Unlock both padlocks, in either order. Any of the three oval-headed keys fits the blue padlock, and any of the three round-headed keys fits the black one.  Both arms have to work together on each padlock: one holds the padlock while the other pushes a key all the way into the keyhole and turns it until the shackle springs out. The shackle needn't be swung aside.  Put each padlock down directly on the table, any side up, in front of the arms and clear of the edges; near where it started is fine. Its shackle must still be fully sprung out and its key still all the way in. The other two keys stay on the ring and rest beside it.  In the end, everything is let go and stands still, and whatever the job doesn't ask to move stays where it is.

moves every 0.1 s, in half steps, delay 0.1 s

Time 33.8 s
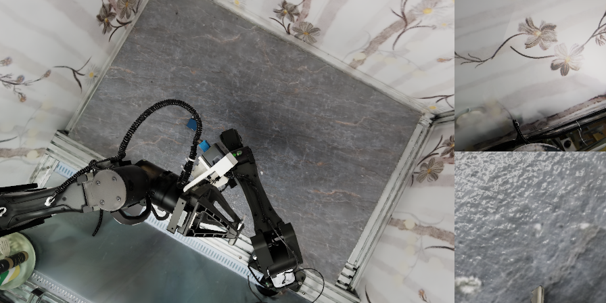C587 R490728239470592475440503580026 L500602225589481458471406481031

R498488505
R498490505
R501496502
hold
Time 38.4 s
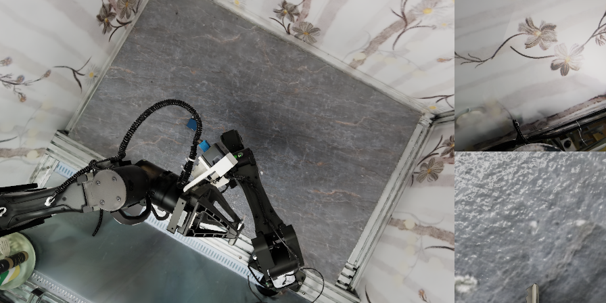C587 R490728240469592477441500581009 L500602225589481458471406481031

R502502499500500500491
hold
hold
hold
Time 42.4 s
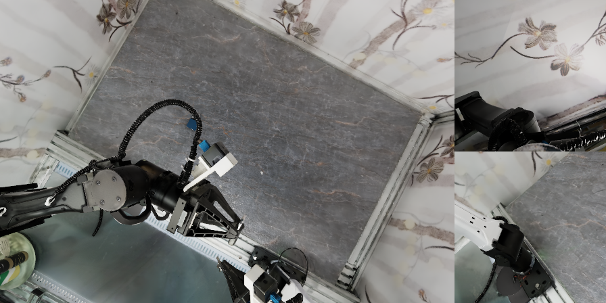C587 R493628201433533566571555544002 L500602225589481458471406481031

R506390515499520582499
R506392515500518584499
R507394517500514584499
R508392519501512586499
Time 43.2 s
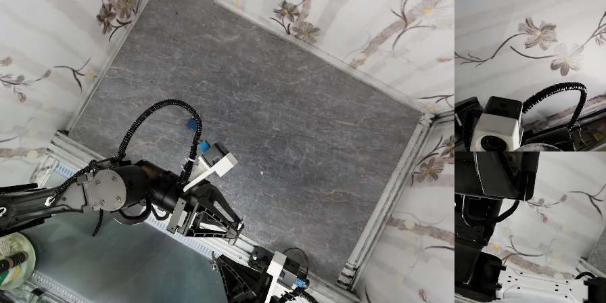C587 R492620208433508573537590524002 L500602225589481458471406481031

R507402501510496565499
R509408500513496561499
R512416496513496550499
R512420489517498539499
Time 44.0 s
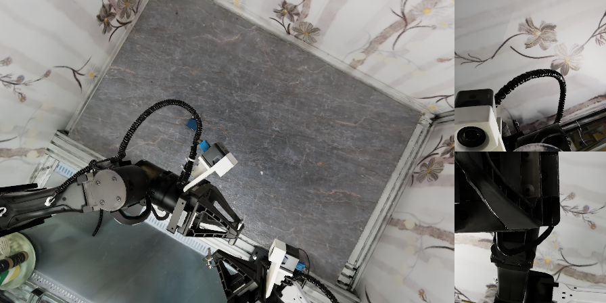C587 R491616211431497572517596520002 L500602225589481458471406481031

R516434487518502524499
R512444489515500519499
R509458495512502514499
R504472500509502509499
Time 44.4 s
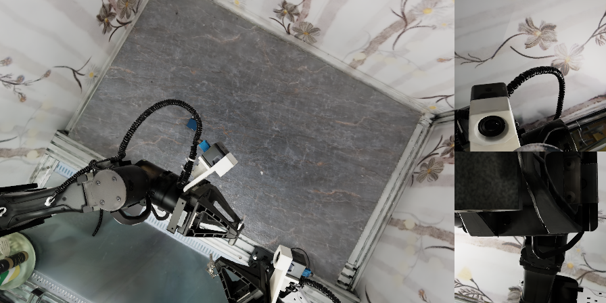C587 R492610209431487572509596526002 L500602225589481458471406481031

R504482500506502506499
R503490501
hold
hold
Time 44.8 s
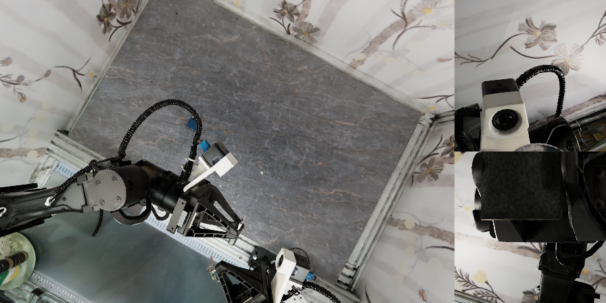C587 R492607209432483571506596528002 L500602225589481458471406481031

hold
hold
hold
hold
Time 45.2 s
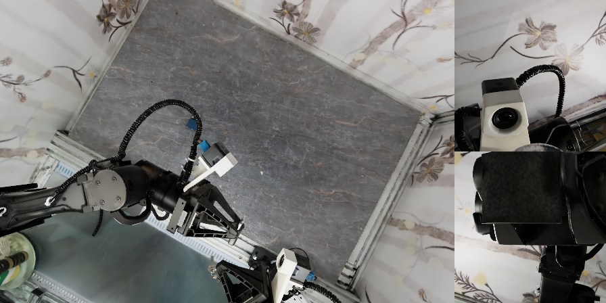C587 R493607209433483572506596528002 L500602225589481458471406481031

R520510521500502484499 L488510525494490506490
R541518542502506470499 L477520546490478510490
R538520541501504468499 L476522547488478511490
R526538527499494464499 L476540552486474512490
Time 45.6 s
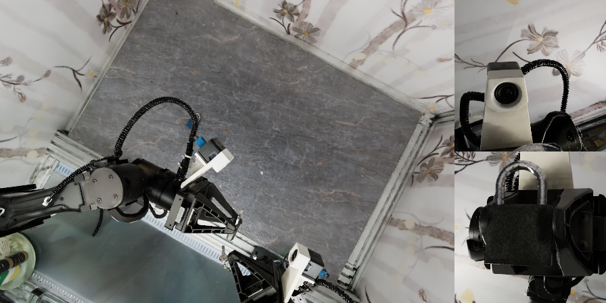C587 R501607217441487580516595528002 L497603229591482464474405482031

R518556520497486461499 L480558552485474515490
R533562528498490458499 L486576558483472518490
R534566529499490460499 L489580556483472518490
R527570524500486462499 L491580550484474516490
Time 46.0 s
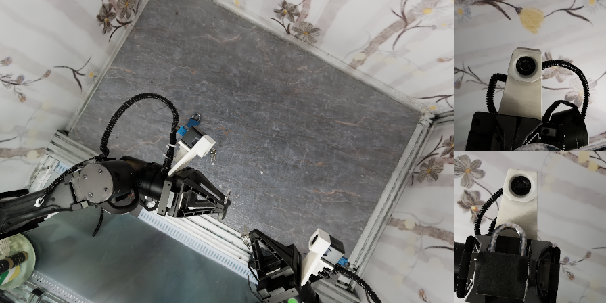C587 R509613223442498582533591526002 L494611236596485476481403485031

R527574524500486462499 L493582545484474513490
R512564514498486471499 L496562534488480511490
R512570518496488472499 L497558531490480507490
R517576523496490472499 L498558530491480505490
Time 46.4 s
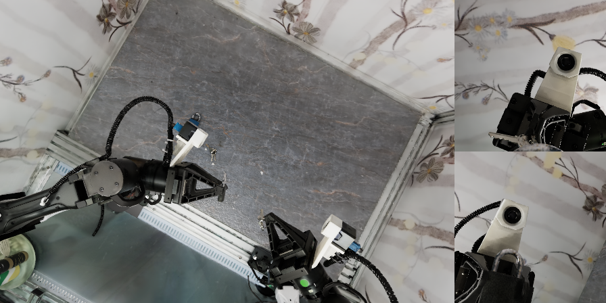C587 R514620228441505581545585527002 L493622240599491486490401489031

R533586532495496471499 L497574531489478506490
R525572525495496478499 L497552524491482505490
R521574523497494477499 L500546521494482501490
R522576524498494476499 L502546520493482499490
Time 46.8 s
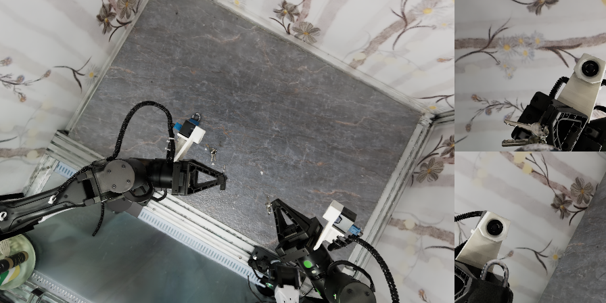C587 R520630234444514582556579525002 L493633245600496496496400493031

R530584529499496473499 L502566517492482502490
R523564522499496478499 L503550514494486501490
R520564524502496478499 L504546512495484498490
R520566524505496477499 L506544511495484496490
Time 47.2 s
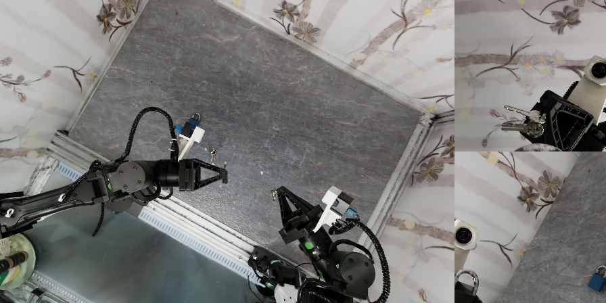C587 R525640239448521582564573522002 L494644247600501504501400496031

R528580530504498473499 L508560511493482499490
R522564524502498478499 L507546512493486499490
R521560527504500478499 L511546512493484499490
R524564528505500477499 L513552511495484498490
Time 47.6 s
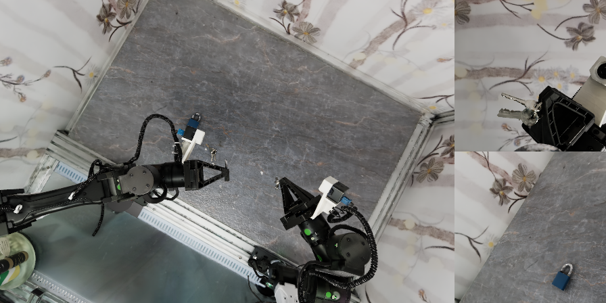C587 R528650243450526582572566522002 L495652247599503510503400499031

R531580536504502473499 L516570509494482501490
R526566527502502478499 L512556509494486501490
R524566528504504478499 L512548509493484499490
R522564529507504476499 L514546508494482497490
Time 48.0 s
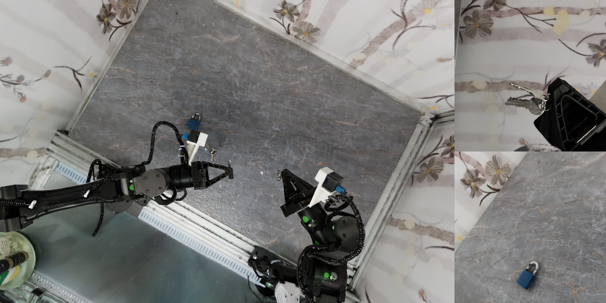C587 R532660248454531583578558521002 L497663248598507517507400502031

R526580536505506472499 L516562505493482499490
R521566527504504478499 L511552508493486499490
R519564526505504477499 L509548509493484499490
R515564528507502476499 L513544507493482495490
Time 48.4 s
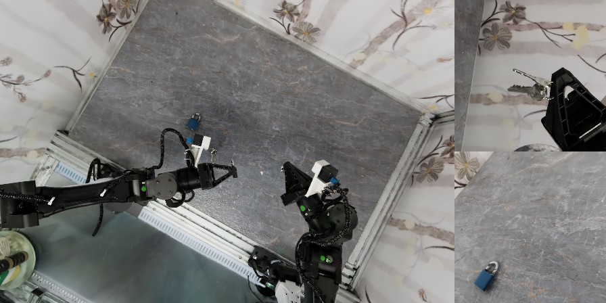C587 R536671253461535585585549519002 L500673248597511523510401505031

R515580533505504472499 L519562501492482498490
R513566525504502478499 L511552503493484499490
R511562524505504477499 L508546507494482497490
R510560527508504473499 L512540505493480495490
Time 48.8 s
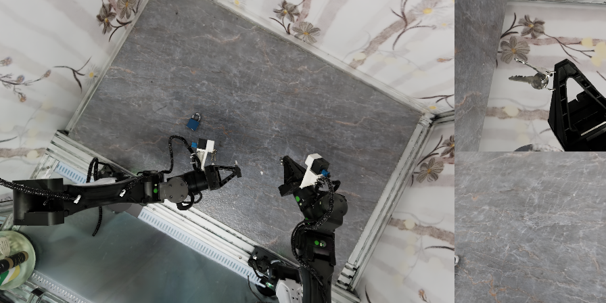C587 R538682258467539586590539517002 L503683247595515529513401508031

R508578532506504469499 L517560502492480498490
R510566522503504476499 L508552502494484501490
R509562520506506474499 L506544506493482499490
R507558521510506472499 L505538504492482498490
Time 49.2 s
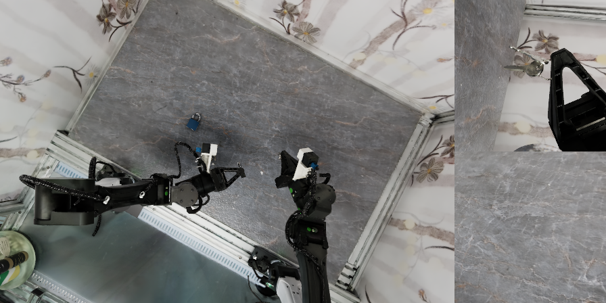C587 R538693262473543586595528515002 L506692247592518535515402512031

R503566523507506471499 L510548501491482500490
R506556515505504477499 L508540502493486499490
R507540512506506478499 L509524504494486497490
R506530511509504479499 L509512504494486494490
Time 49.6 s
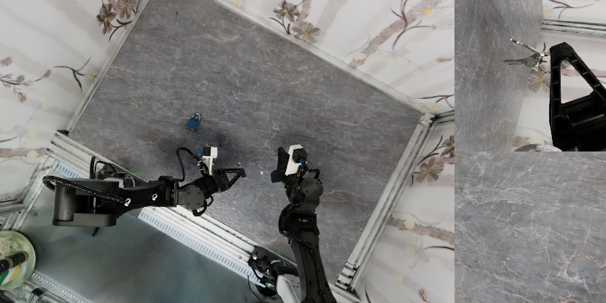C587 R538702265480545587598516514002 L507701246589522540518403516031

R502534508506504481499 L510512501494488494490
R503536501502504483499 L507516501495490496490
R504528498502504487499 L505514502496490497490
R503522496503502489499 L505510502496492497490
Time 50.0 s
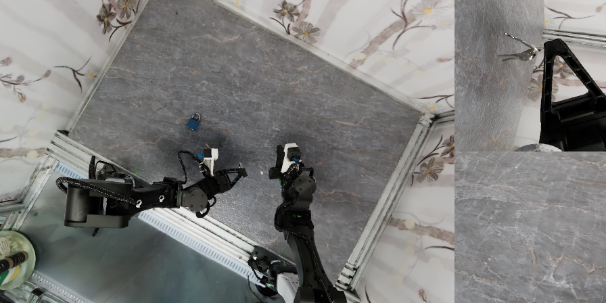C587 R538706267485544588599508513002 L508704246587523544516403518031

R503524496501502490499 L505508502496492497490
R500528496500502491499 L503512501496492500490
R499530494499502489499 L503518501496492502490
R501528493500502491499 L502518499496494502490
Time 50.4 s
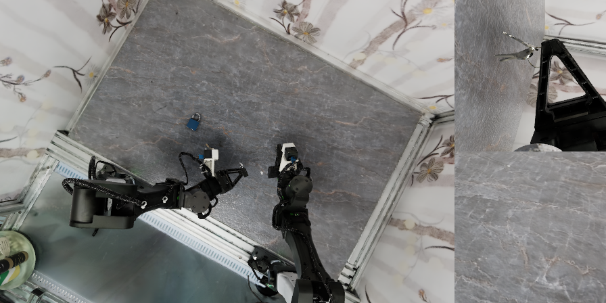C587 R538709268488544589599503512002 L509704246586522546515403520031

R502522492499500494499 L501516502497494504490
R502516492 L498512501
R500510491 L500508500
R501512490 L500510500
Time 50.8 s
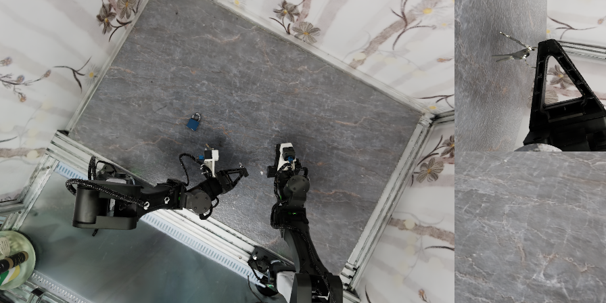C587 R538710268489544589599501511002 L509705246585523547514403521031

R501512490 L500510500
R500512491 L500510500
R500508496 L498510501
R501504497 L498510501
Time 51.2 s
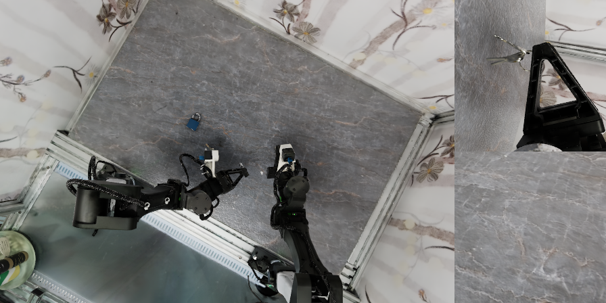C587 R538711267489544589599500512002 L509705246585523547514403521031

L498508501
L500506500
hold
hold
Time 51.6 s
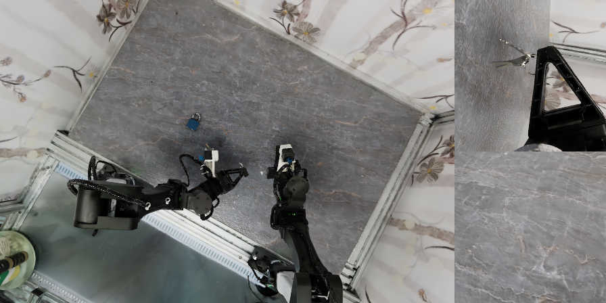C587 R538711267489545589599500512002 L509706246585524548515403521031

hold
hold
R500508491514500501499
R502516483527500504499
R501518481539500504499
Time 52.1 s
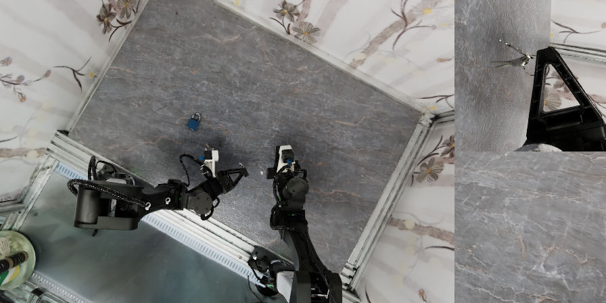C587 R538715264489543590599500512001 L509706246585524548516404521031

R501496493551500506499
R502484508544502506499
R501458522542502507499
R499444537535500506499
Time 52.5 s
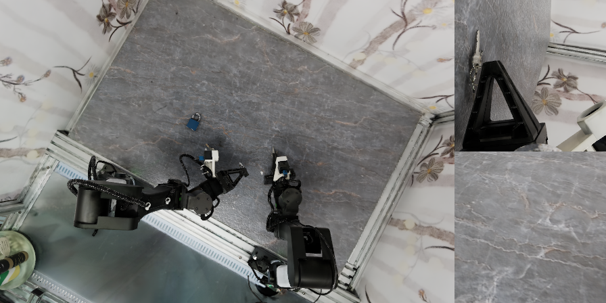C587 R538723262489532594599499512001 L509706246585524548516404521031

R499452539528500505499
R498466542521500505499
R495478537514500504499
R496482530512500505499
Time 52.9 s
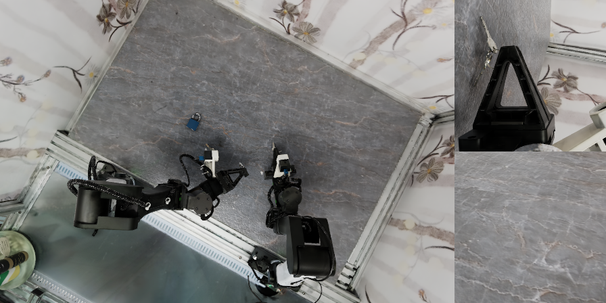C587 R538720266489524596599499512001 L509706246585524548516404521031

R498484526509500504499
R497490524507500505499
R495490525507500505499
R496492522506500506499
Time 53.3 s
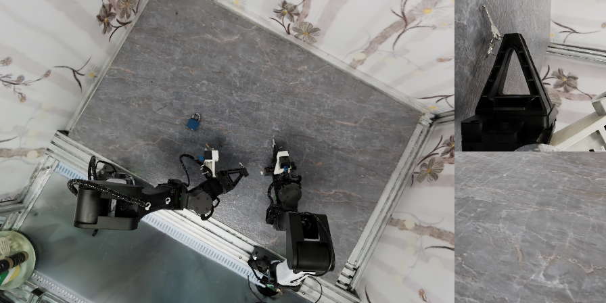C587 R538720269489523597599499512001 L509706246585524548516404521031

R495492521505500504499
R495490516505500504499
R496492514
R496496509
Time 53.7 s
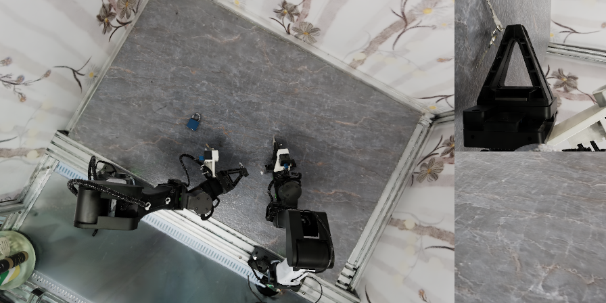C587 R538720271489521597599499512001 L509706246585524548516404521031

R496496509
R496494509
R496492509
R497492506
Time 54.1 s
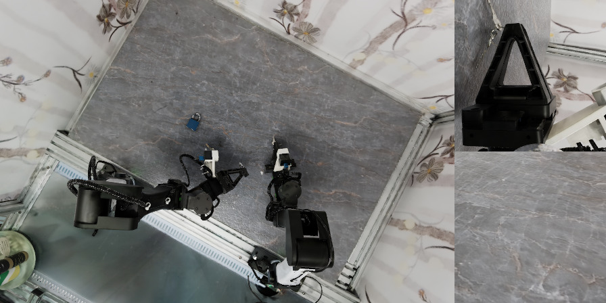C587 R538720271489521597599499512001 L509706246585524548516404521031

R497496504
hold
hold
hold
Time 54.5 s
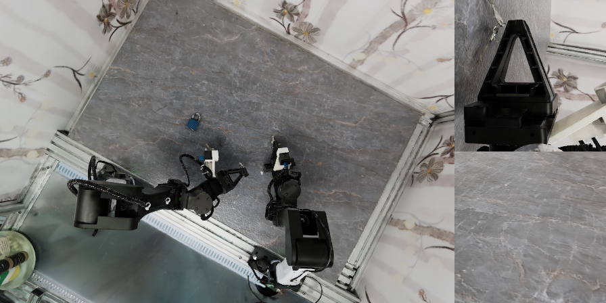C587 R537719272488521597599501512001 L509706246585524548516404521031

hold
R502504499487502498499
R502508499473500496499
R502514499458500493499
R502514499451500493499
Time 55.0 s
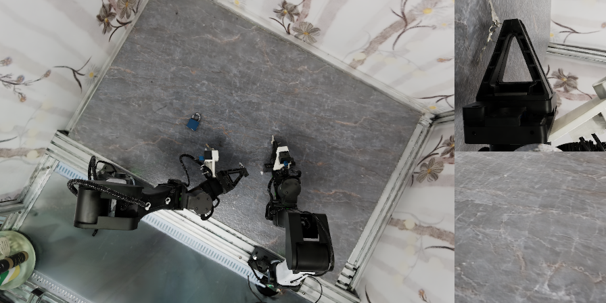C587 R537719272488527596599502512001 L509706246585524548516404521031

R502530492441500491499
R501554481431500490499
R501564472425500488499
R502562467425498488499
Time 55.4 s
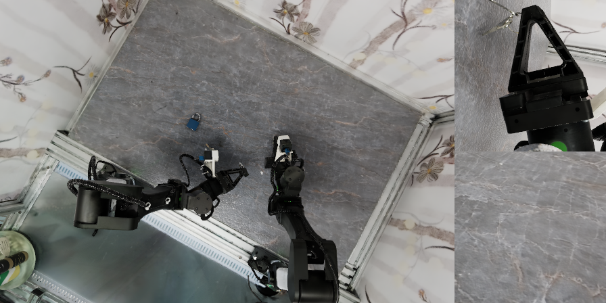C587 R537718276490547588599502511001 L509706246585524548516404521031

R503556464425498488499
R504548461427498487499
R503540460430498488499
R501538456431496490499
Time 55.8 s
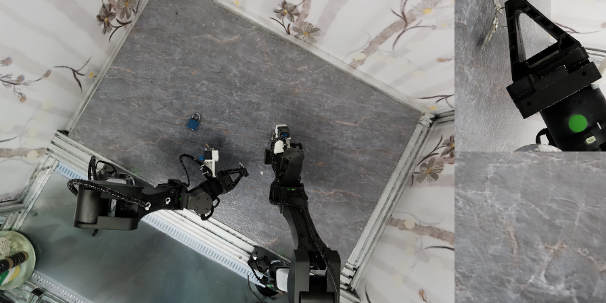C587 R537721278492569572599501510001 L509706246585524548516404521031

R503542451433496491499
R503552446432496492499
R503552442443496492499
R501544443458496493499
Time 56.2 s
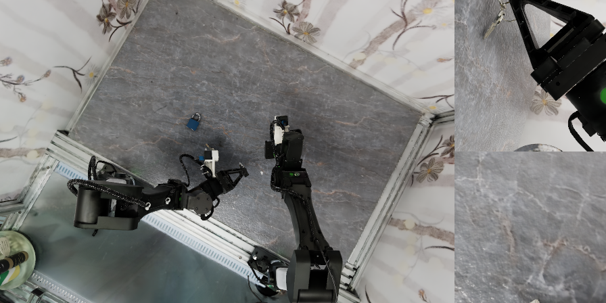C587 R537723279494583556600500510001 L509706246585524548516404521031

R502532444470496496499
R501524456478496496499
R501518463482496496499
R501516468483496498499
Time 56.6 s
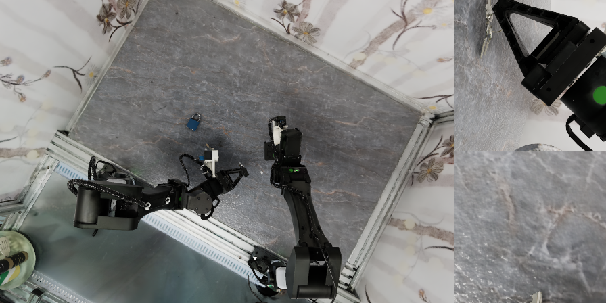C587 R537726275495587550600500510001 L509706246585524548516404521031

R501512472486496499499
R500508479490496499499
R501504488495498498499
R500500496
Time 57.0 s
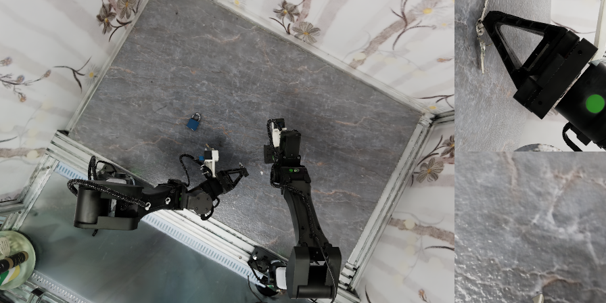C587 R537727272495589545599499512001 L509706246585524548516404521031

hold
hold
R499498498500500500527
R499498498500500500527
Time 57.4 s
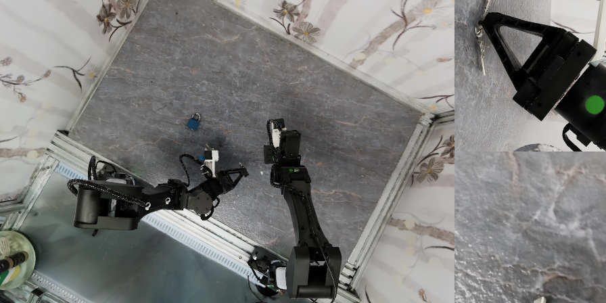C587 R537727272495590544599499512009 L509706246585524548516404521031

R500498500500500500519
R499496503
R500496504
R500496504
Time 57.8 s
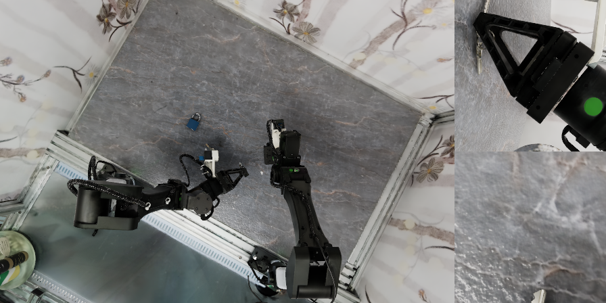C587 R537728271495590544599500512028 L509706246585524548516404521031

R500496504
R500496504
R500496504
R500496504
R500496504
R500496504
R500496504
R500496504
R500496504
R499496503
R499498503
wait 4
R501500497496508500500
R503500494491514500500
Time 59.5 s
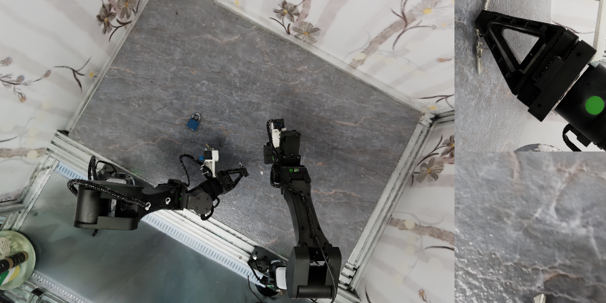C587 R537727272496590544599499512028 L509706246585524548516404521031

R503502489485520501500
R506508481480526502500
R505518477480522502500
R506528474482516501500
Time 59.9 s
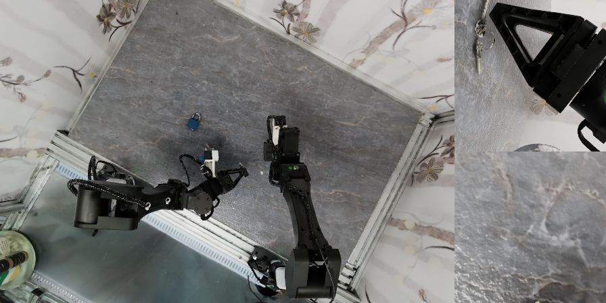C587 R537724273499590543600499504028 L509706246585524548516404521031

R506534474482510501500
R505534477485508501500
R503534480487506500500
R504534482487506500500
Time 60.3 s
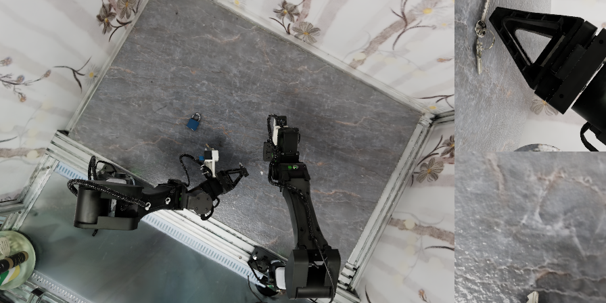C587 R537724272500591542600499502028 L509706246585524548516404521031

R504534482487506500500
R502532483488506502500
R502530483489504501500
R502528483489504501500
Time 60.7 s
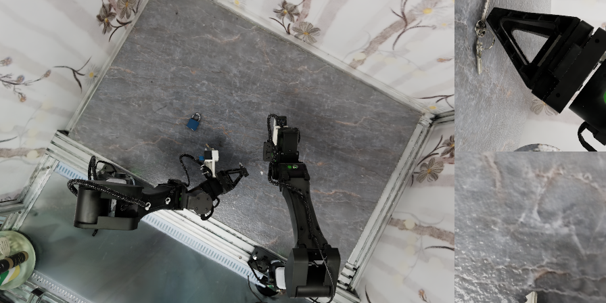C587 R538725272500591541600499501028 L509706246585524548516404521031

R502528483489504501500
R502526483489504501500
R501520486491504500500
R501510490
R502504495
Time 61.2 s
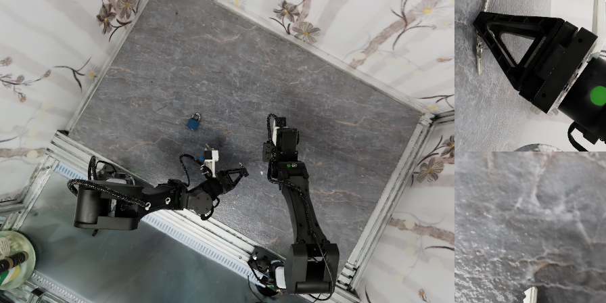C587 R538728270501593537600500500028 L509706246585524548516404521031

hold
hold
hold
R500500500500498500472
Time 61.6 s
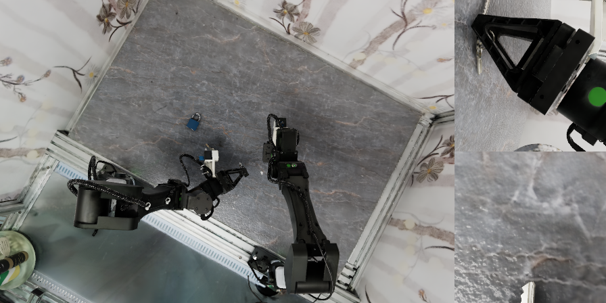C587 R538728270501593537600499499028 L509706246585524548516404521031

R500500500500498500472
R500502500500498500490
R500502500500498500490
R499502498500498500490
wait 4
R500502500500500500516
R499502498500500500516
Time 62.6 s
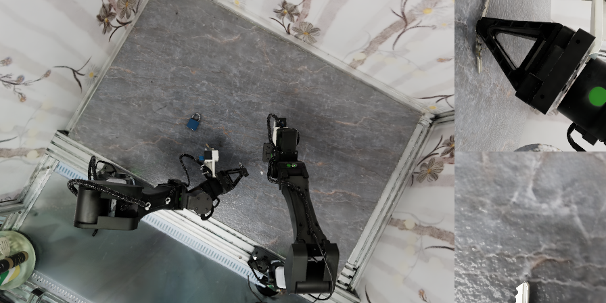C587 R538728270501593537600499499013 L509706246585524548516404521031

R499502498500500500514
hold
hold
R499498503
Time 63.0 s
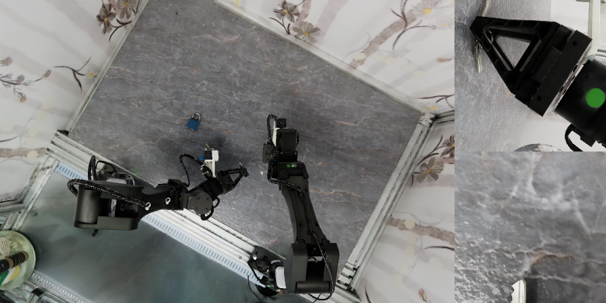C587 R538729270501593536600499499026 L509706246585524548516404521031

R498498505
R495498507
R495500507
R496502509
R498502508
R499504507
R498504505
R498504505
R497504504
R497504504
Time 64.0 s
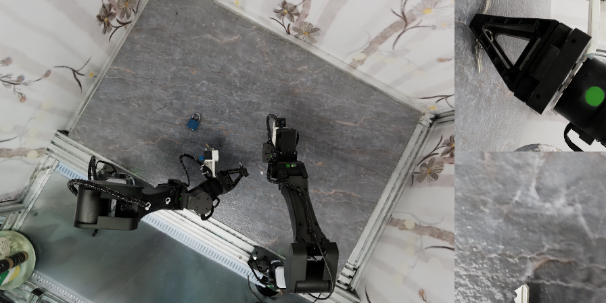C587 R538729270501593537600499500026 L509706246585524548516404521031

R497504504
R499504503
R499504503
hold
hold
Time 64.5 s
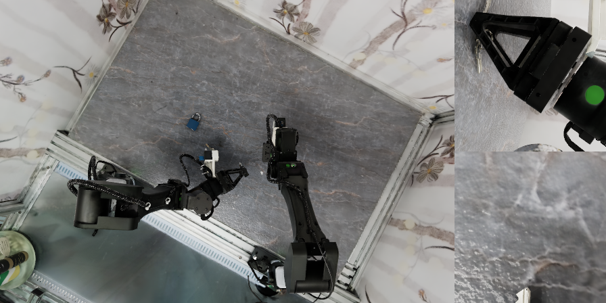C587 R537729271501593537600499500026 L509706246585524548516404521031

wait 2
R501504497
R501504497
R501504497498500501474
R501502497498500501474
